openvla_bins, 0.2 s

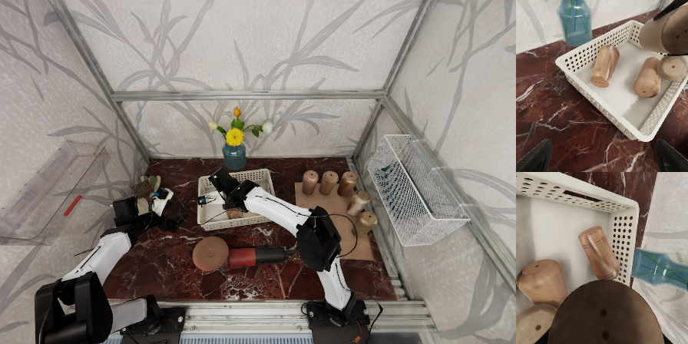R -121 83 854, -27 2 96, -17 -99 -3, 60. L -310 145 826, 57 -20 80, 79 42 -46, 95. Camera 878, -1 -65 -76

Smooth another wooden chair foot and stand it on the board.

133 127 117 140 112 121 54 135 120 123 113 134 123 255
